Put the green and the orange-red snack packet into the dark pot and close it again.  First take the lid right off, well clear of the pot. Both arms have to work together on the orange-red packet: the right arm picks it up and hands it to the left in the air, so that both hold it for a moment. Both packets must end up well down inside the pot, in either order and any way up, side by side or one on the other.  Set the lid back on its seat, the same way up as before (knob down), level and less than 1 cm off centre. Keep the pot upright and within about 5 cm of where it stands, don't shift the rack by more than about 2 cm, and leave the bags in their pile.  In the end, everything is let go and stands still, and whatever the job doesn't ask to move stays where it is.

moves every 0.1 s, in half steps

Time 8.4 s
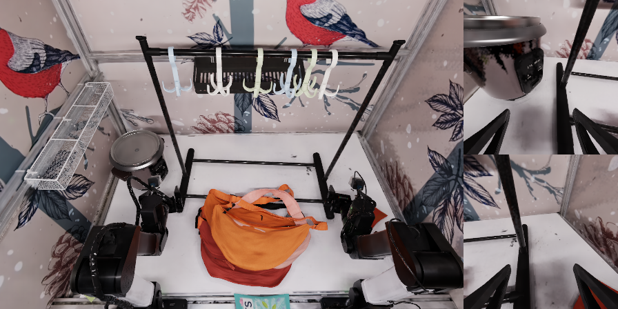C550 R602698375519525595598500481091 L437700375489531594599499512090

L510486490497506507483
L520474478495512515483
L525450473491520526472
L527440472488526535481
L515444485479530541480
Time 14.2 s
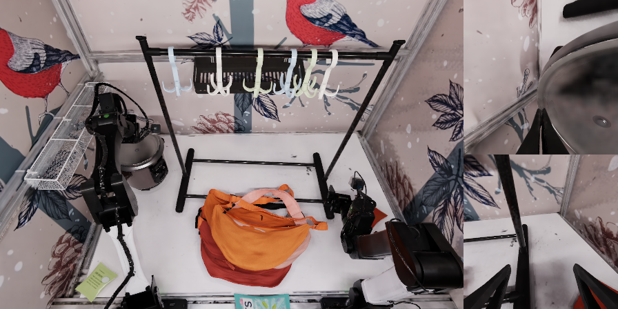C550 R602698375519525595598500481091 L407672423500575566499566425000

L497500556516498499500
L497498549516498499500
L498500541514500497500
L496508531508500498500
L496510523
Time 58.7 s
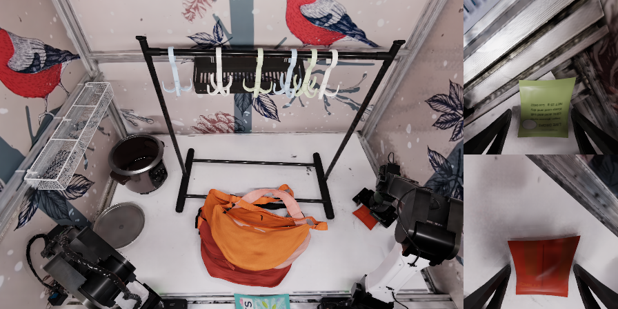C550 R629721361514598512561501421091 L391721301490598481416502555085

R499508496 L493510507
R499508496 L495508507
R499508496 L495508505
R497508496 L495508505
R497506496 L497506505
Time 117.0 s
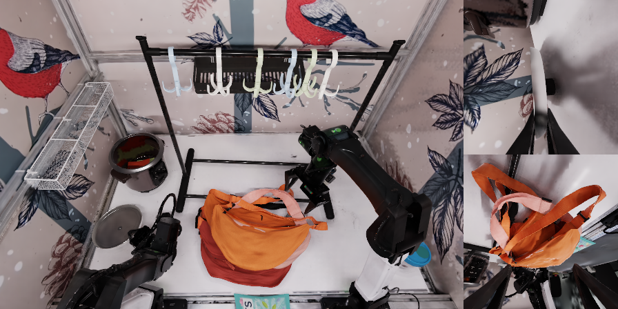C550 R550676349468593481551500414089 L414708335421537549529593478013

R502498491 L502484512
R503500493 L503484514
R503500493 L502484512
R503498493 L502488510
R502498491 L499494504
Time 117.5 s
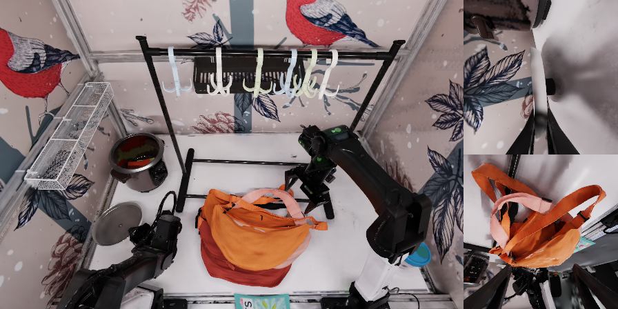C550 R550676349468593481551500414089 L414706336421536549529593479013

R502498491
R503500493
R503500493
R503500493
R503500493
R503500493
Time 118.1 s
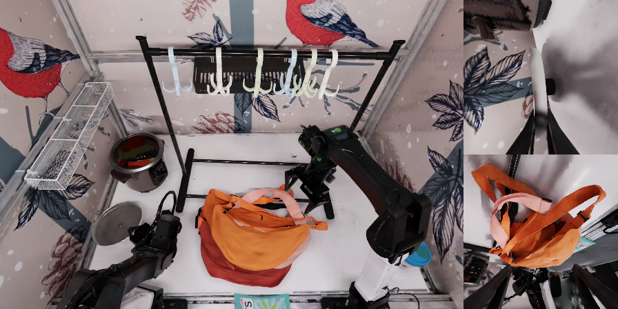C550 R550676349468593481551500414089 L414706336421536549529593478013

R503500493
R503498493
R502500491
R502498491
R503500493
R503500493
R503498493
R502500491
R503498493
R503500493
R503500493
R503498493
R503500493 L501472496500498502490
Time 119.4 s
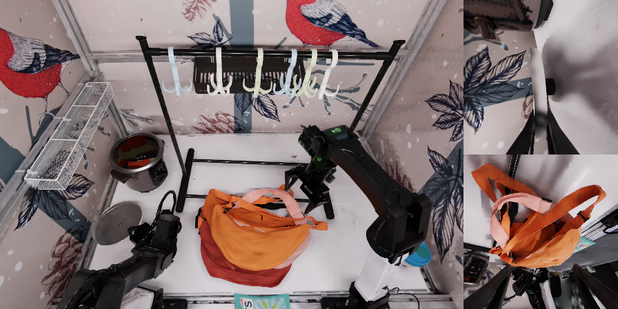C550 R550676349468593481551500414089 L414705337421536550529593479013

R502500491 L502440498
R502500491 L502398498503498506490
R503500493 L502370500503498507490
R503500493 L500368492498498509490
R503500493 L499374486490500512490
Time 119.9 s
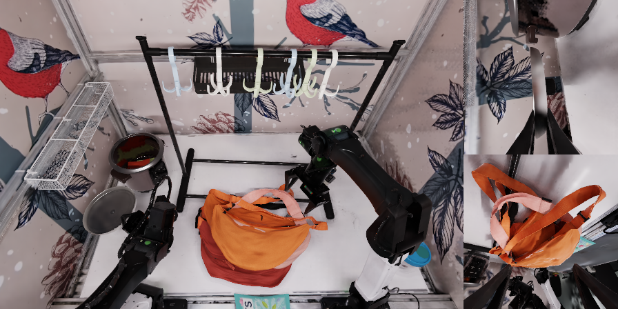C550 R550676349468593481551500414089 L414683339420531552529595489013

R505500493 L498384488487504515490
R503500493 L497390493489508518490
R503500493 L495402505494516520490
R503500493 L495406517498522519490
R503500493 L497426539501534514490
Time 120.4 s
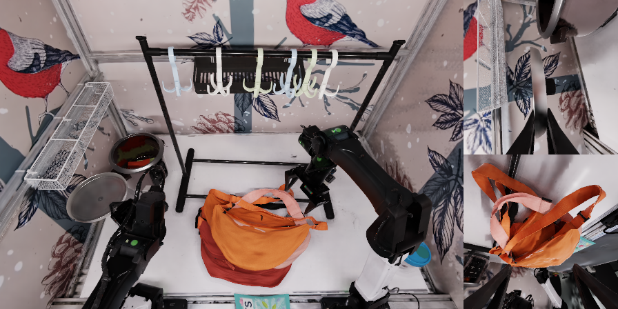C550 R550676349468593481551500414089 L412665338420524555519597485013

R503500493 L504438562504546509490
R503500493 L514452581507558507490
R503498493 L522462593509568504490
R503500493 L529472598509574504490
R502498491 L534474599511578502490
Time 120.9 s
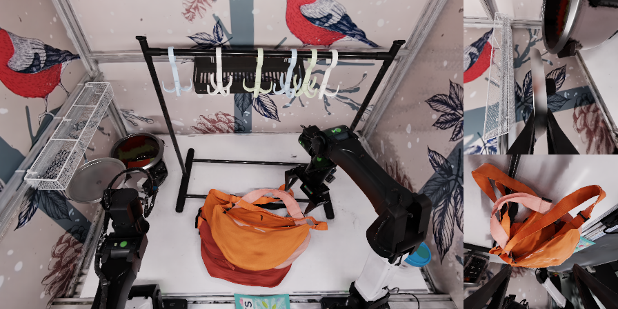C550 R550676349468593481551500414089 L408661348434523571513597480013

R503498493 L538474601513580502490
R503500493 L542474600513580502490
R502498491 L547468597515582501490
R505500493 L548454592518582501490
R505500493 L547442593523578502490
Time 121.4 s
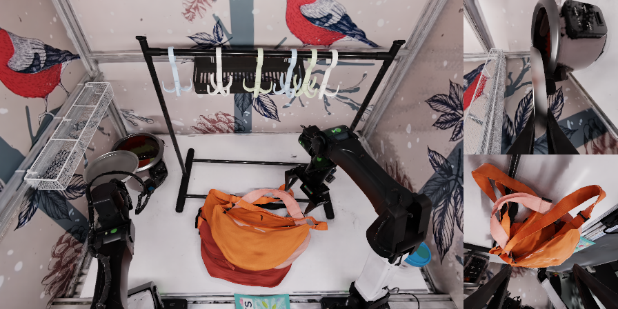C550 R550676349468593481551500414089 L406668360459531586511595471013

R502500491 L545430593527574503490
R502500491 L552428600529564504490
R503500493 L562432600529558504490
R503500493 L566432579527550505490
R503500493 L561434572525542505490
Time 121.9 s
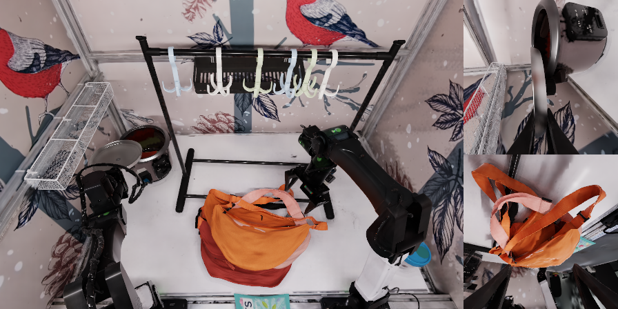C550 R550676349468593481551499414089 L404669374475531592508595470013

R502500491 L555436565525536503490
R503500493 L549438566525532503490
R503498493 L548440560523530504490
R503498493 L550440547523530502490
R503500493 L547442544521528502490
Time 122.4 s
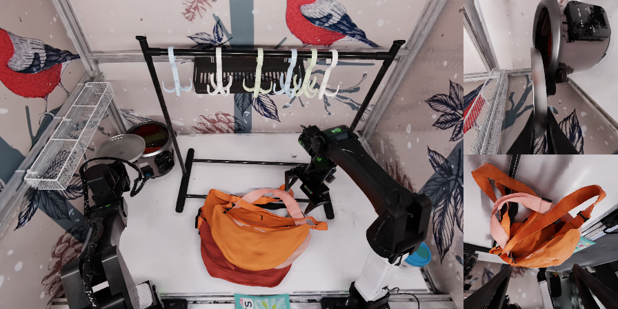C550 R550676349468593481551499414089 L404668380478529593506596472013

R502500491 L547442542521528502490
R502498491 L546444546521528502490
R503500493 L546444546521526502490
R503500493 L548446546521526502490
R503500493 L547446542521526502490
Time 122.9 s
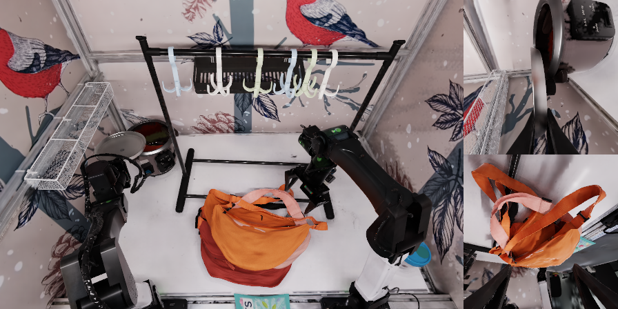C550 R550676349468593481551499414089 L404668384478528593505596472013

R502500491 L548446536520526500490
R503498493 L547446532518526501490
R503500493 L548446529518526501490
R503500493 L548446527518526501490
R503500493 L548446527518526501490
R503498493 L548446527518526501490
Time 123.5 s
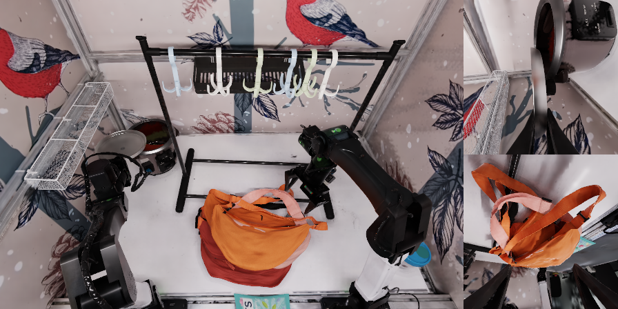C550 R550676349468593481551499414089 L404667386479527594505596473013

R503498493 L545450524518524501490
R503500493 L538460517516522499490
R502500491 L519488504506512497490
R503500493 L497506496
R503500493 L489510494
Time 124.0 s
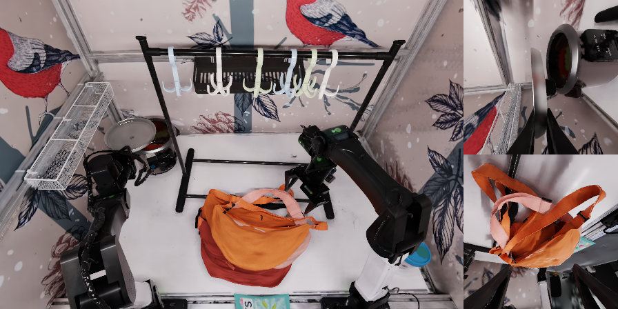C550 R550676349468593481551499414089 L412660389492519598501598482013

R502500491 L487510494496494499490
R503500493 L489510496
R503500493 L489510496
R503500493 L491510496
R503500493 L491510496
R502500491 L493508497
R503500493 L496506499
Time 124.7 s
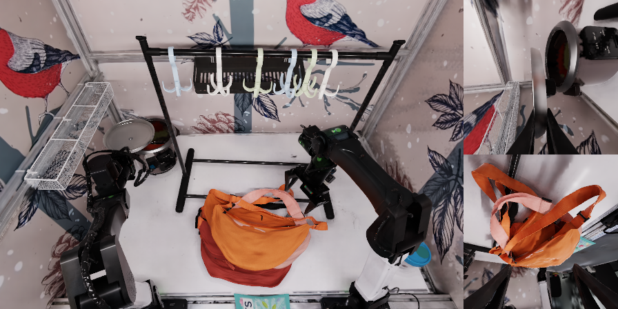C550 R550676349468593481551499414089 L410661389490520597502598480013

R503500493 L498504498
R503498493
R503500493
R503498493
R503498493
R503500493
R503498493
R505500493 L509502513502504500490
R502500491 L513504526502508502490
R503500493 L523504542504512501490
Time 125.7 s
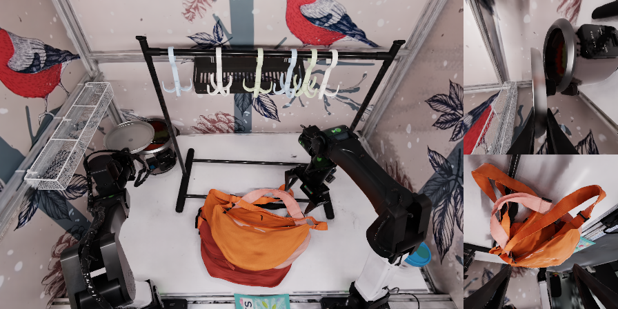C550 R550676349468593481551499414089 L410663389489521597503598479013

R503500493 L527498556509514502490
R503498493 L533490553513516504490
R503500493 L531500545513516502490
R502500491 L521510526511514502490
R502500491 L518516517511512502490
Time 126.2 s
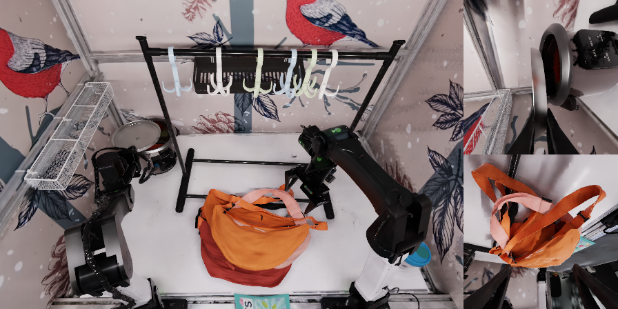C550 R550676349468593481551499414089 L412669397495522598502598479013

R503500493 L516514507511510502490
R503500493 L514520497509510502490
R503498493 L510518490506508501490
R503498493 L508512486506508501490
R503500493 L502504481506506501490
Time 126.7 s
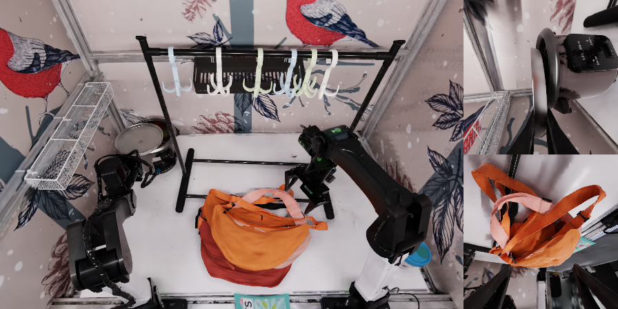C550 R550676349468593481551499414089 L413673396497520598502598480013

R503500493 L500496478507506503490
R503500493 L501494475507506503490
R505500493 L503494471504506501490
R503498493 L502494469
R502500491 L498494468
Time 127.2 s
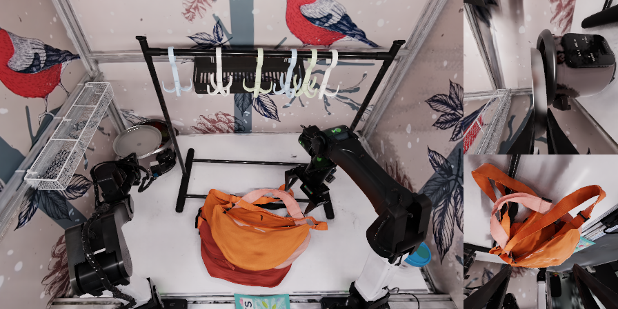C550 R550676349468593481551499414089 L412673392499518598502598482013

R502500491 L496494468
R502500491 L494494469
R503500493 L494496469
R503500493 L492496467
R503500493 L492498467
